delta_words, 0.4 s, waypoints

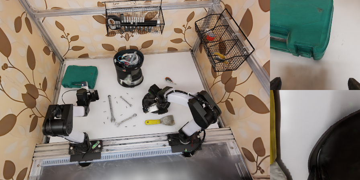R 144 937 397, -1 100 2, -24 -2 97, 6. L -343 903 529, -10 55 83, 99 -3 14, 94. Camera 956, -2 86 52, 100 2 0

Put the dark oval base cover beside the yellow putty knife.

R right 1 up 1 near 3 tipnear 1 tipright 1 open 17 L right 22 down 2 near 15 tipnear 5 tipright 1 close 41
